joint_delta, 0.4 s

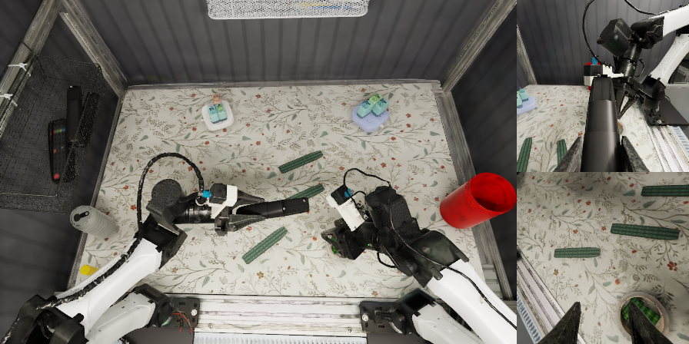R joints 28 52 38 -39 -21 1, 186 -131 142, 30 59 -75, 63 -71 -31, 44. L joints -26 67 28 37 62 4, 203 41 245, 4 -100 -3, -100 -4 -2, 33. Camera -1 -3 868, 42 7 -90, 2 -100 -6

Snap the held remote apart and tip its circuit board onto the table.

R470497468693319420508 L501506500503502497467
